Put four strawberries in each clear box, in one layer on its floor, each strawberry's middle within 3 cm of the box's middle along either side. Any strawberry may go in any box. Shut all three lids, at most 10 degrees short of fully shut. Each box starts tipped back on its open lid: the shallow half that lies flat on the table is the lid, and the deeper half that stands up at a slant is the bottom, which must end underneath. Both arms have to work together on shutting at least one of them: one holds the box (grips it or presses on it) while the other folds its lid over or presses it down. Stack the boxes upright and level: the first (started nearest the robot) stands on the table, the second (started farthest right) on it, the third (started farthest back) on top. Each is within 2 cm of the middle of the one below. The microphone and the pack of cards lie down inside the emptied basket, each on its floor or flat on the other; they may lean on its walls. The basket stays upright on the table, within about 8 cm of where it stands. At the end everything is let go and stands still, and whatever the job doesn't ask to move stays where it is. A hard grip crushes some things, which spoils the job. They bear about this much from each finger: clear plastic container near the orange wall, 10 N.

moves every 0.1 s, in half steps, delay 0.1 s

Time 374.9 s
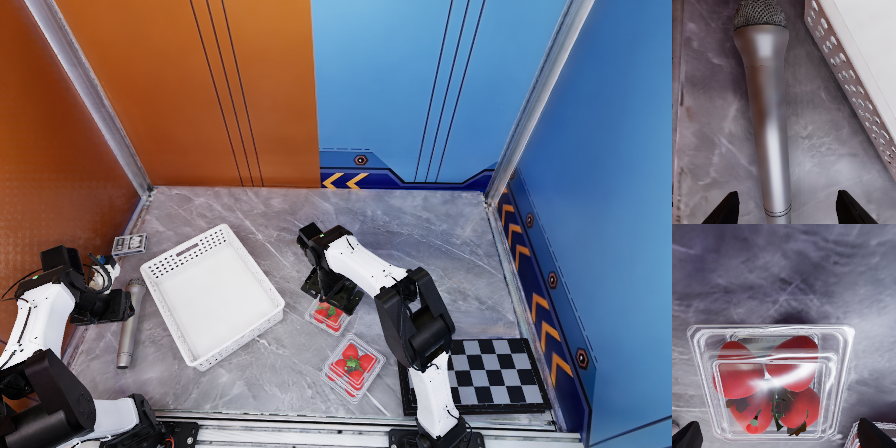C550 R498715360500600499587499450093 L372704350497596528599500512058

L495508519508500501500
R498496502 L496512517506500499500
R498496500 L498514514506500499500
R498496500 L498510512
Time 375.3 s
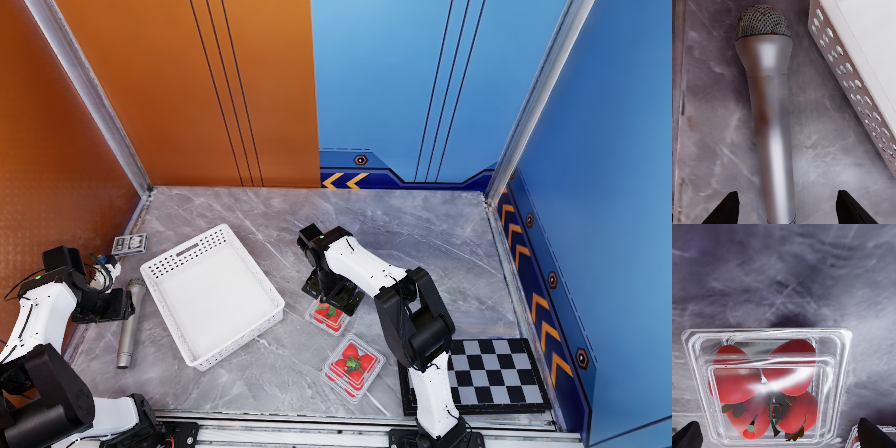C550 R499715360501600499587499450093 L371706352497596529599500511058

R498496500 L499504510
R498496500 L499498510506500499500
R498496500 L499496510
R498496500 L501496508
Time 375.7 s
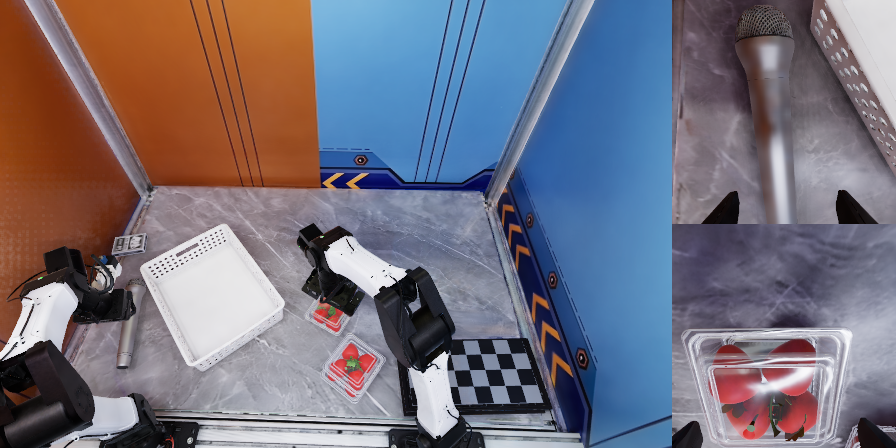C550 R499715360501600499587499450093 L370707352497595530599500511058

R498496500 L501496508
R498496500 L501496506
R498496500 L501498504
R498496500
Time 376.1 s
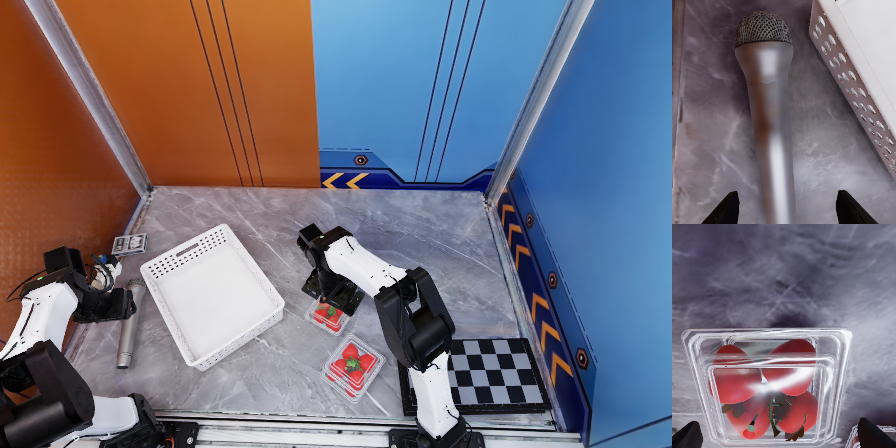C550 R499715360501600499587499450093 L370707353497595531599499511058

R498496500
R498496500
R498496500
R498496500
R500496500
R500496500
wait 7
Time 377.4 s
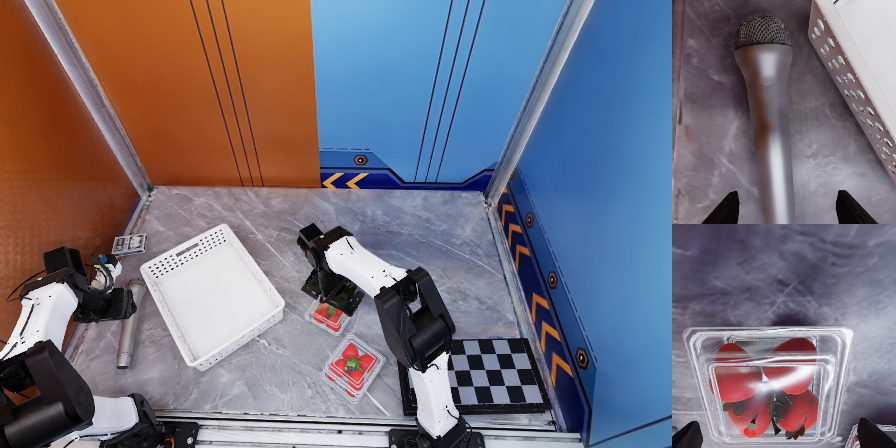C550 R499715360500600499587499450093 L370707353497595532599499511058

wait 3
R494506503 L501482494
R488514504 L502468490
R488518504 L502452486504498501500
R490522501 L500440486510496502500
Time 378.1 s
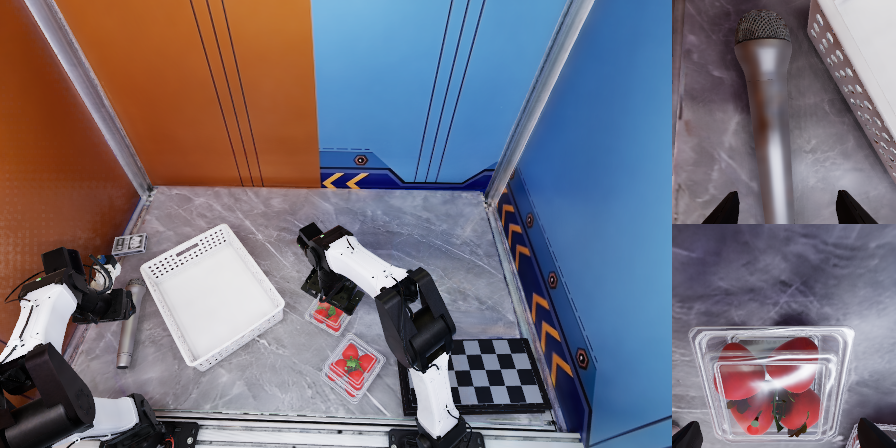C550 R498714360500600500587500450093 L371705352497595532599499512058

R490528501 L492448499521492505500
R492530501 L485464510529488504500
R494534499 L485498524525490502500
R495536497 L487524532518492499500
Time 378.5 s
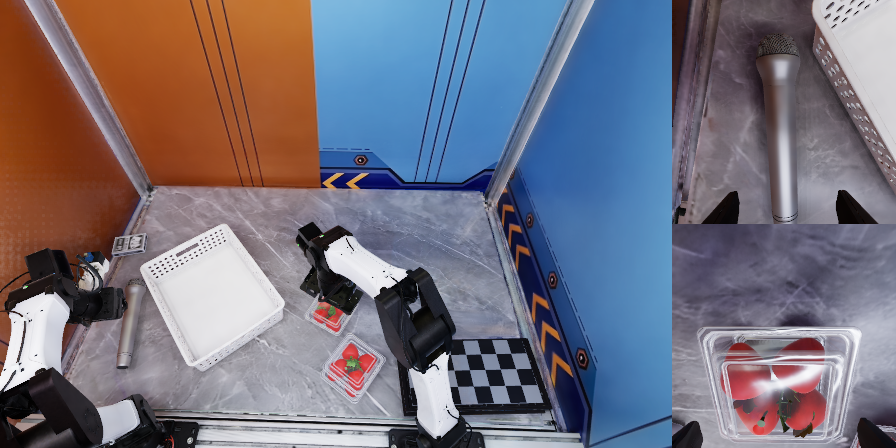C550 R497714361499600501587501450093 L369698351493591541599501516058

R497538496495502495500 L489532538514494500500
R499538494493502495500 L487522536512496500500
R501540492493502495500 L491518534508498501500
R501542492493502495500 L493514531506498501500
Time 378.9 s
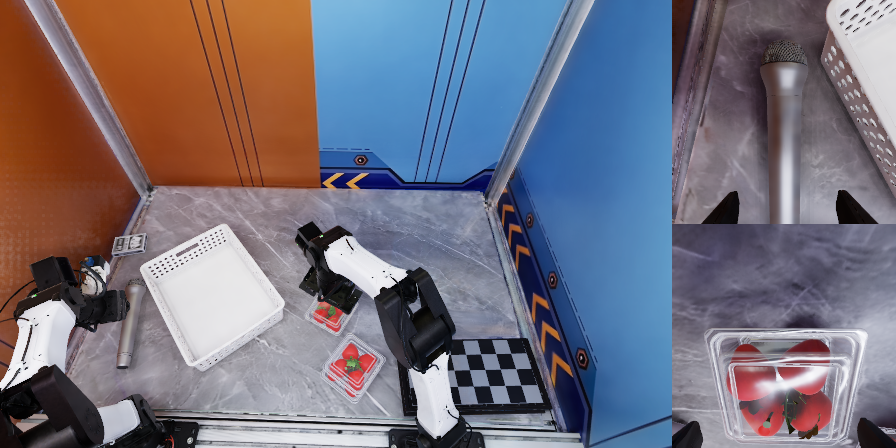C550 R497714362498600502586503450093 L368703353491589545598500519058

R501542492493500495500 L496516527
R503542492493500493500 L497520523
R502542490493500493500 L499520520
R502544490493500493500 L499520520
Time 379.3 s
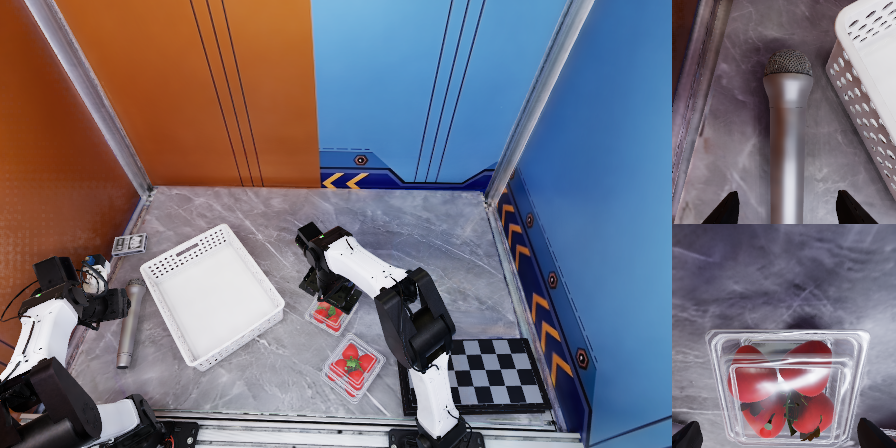C550 R497715362498600503586503450093 L367705355491588546598500520058

R502544490493500493500 L499516518
R503536492493500495500 L498512516
R501526496 L498508512
R502522498 L499506510
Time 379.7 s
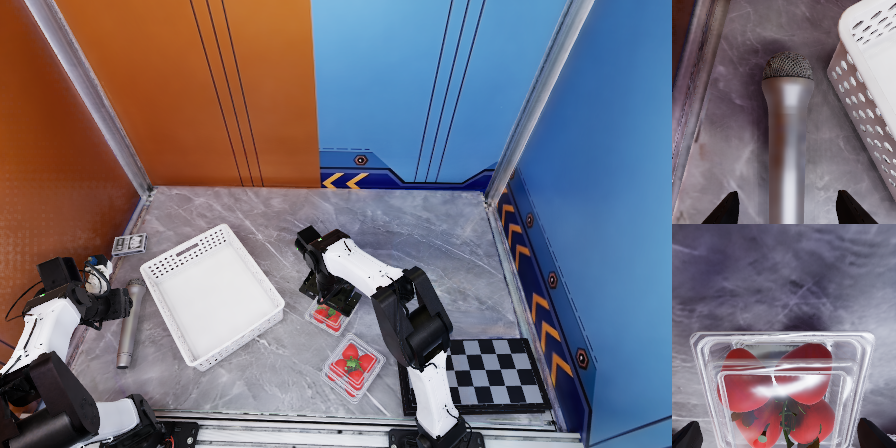C550 R497717361499600501586501450093 L367707357491588547598500520058

R501520496 L501506508
R501514496 L501508508
R502506498 L501508508
L501506506
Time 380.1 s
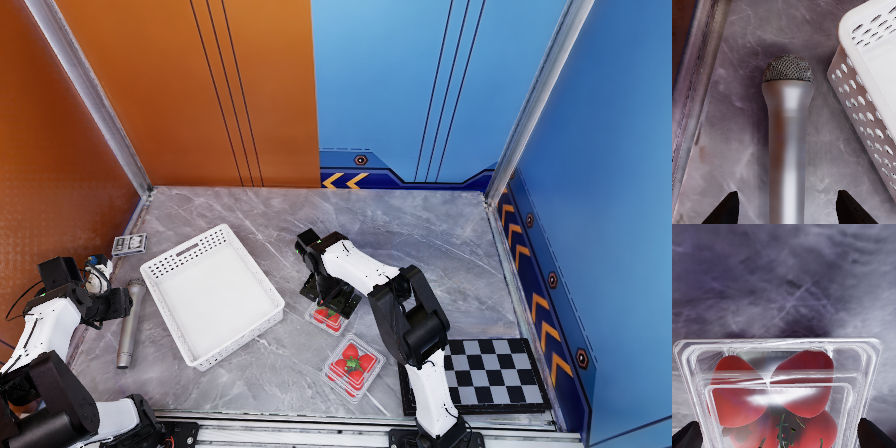C550 R497720361500600499586499450093 L367707357491588547598500520058

L499502504
hold
hold
hold
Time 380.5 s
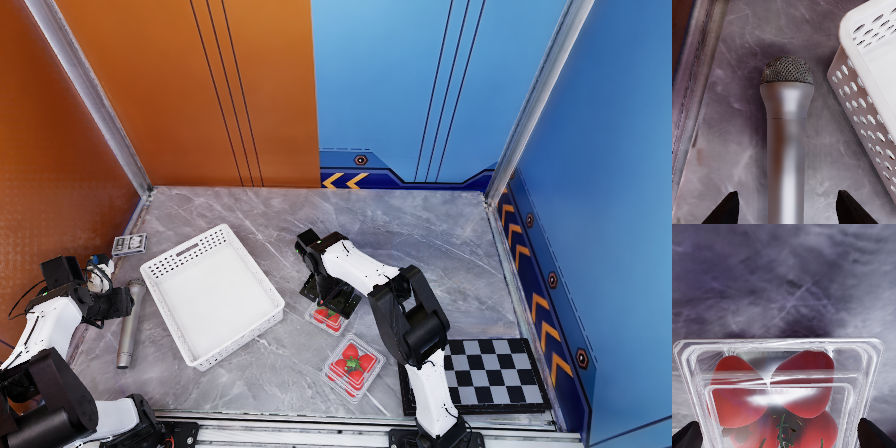C550 R497720361500600499586499450093 L367708358491588547598500520058

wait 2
R500500500500500500493 L501520492502504500500
R500500500500500500493 L501540482
R500500500500500500495 L502560488500506498500
L500556500502506500500
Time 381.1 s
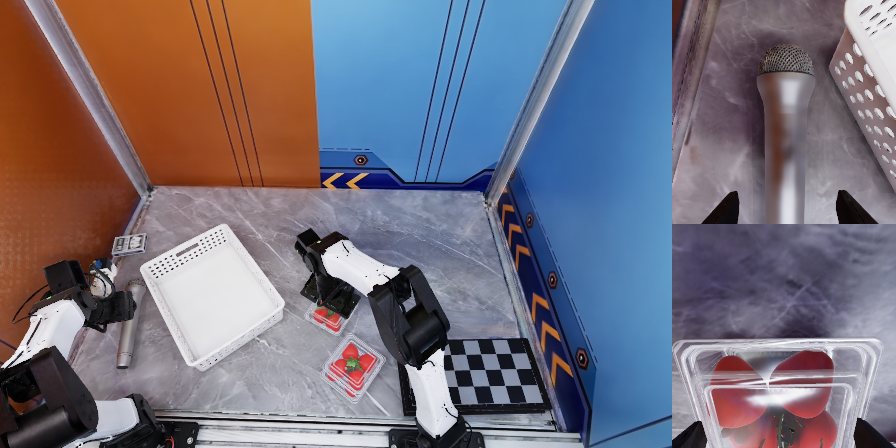C550 R497720361500600499586499450088 L367713356491589545598500520058

L494544517506506501500
L493534519508506503500
L494520517508506503500
L495512519508504503500
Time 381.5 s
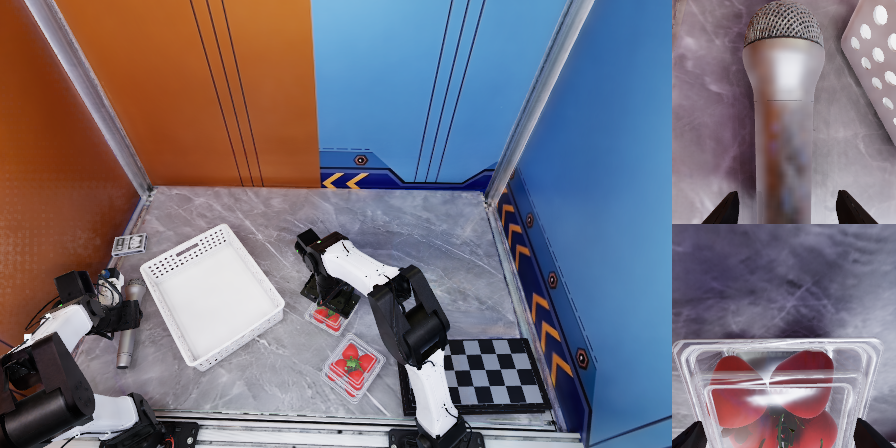C550 R497720361500600499586499450088 L367721356492589545598499519058

L497512519506504501500
L498516514
L500518512
L501516510
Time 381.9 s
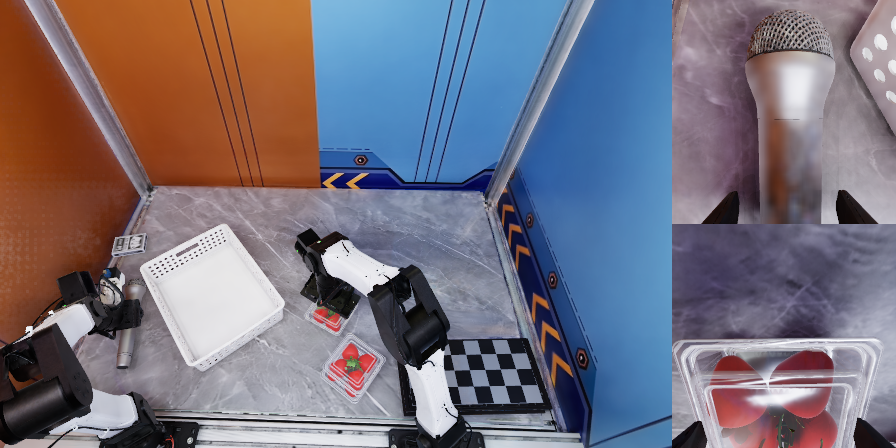C550 R497720361500600499586499450088 L366723358491588546598500519058

L501516510
L503514510
L505510507
L505506503
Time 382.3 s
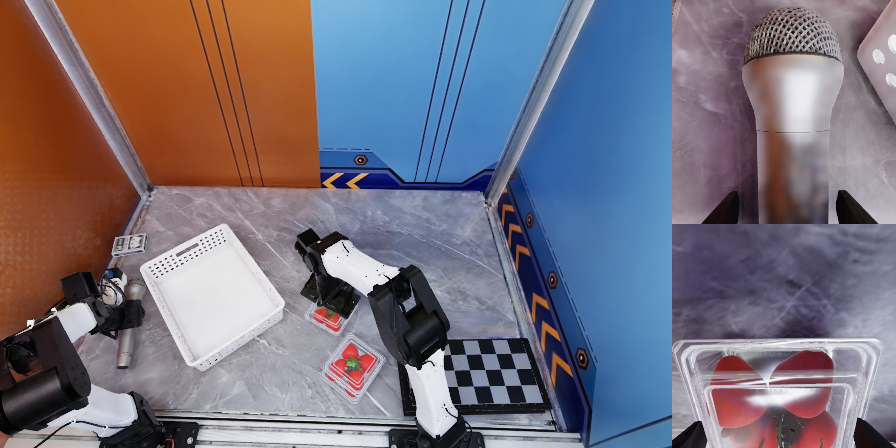C550 R497720361500600499586499450088 L366726360491588547598500518058

L504504501
L504504499
L506504497
L506504497
